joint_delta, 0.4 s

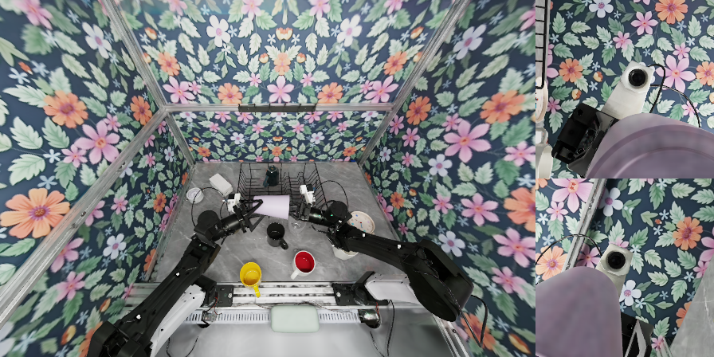R joints 33 80 31 56 -41 72, 260 -3 248, 27 96 8, 39 -4 -92, 5. L joints -23 49 25 25 38 -94, 241 91 268, 48 -88 0, 4 2 100, 93. Camera -48 64 801, 63 0 -77, -1 -100 0

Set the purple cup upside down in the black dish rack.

R500500500499497500495 L488524523521488492501
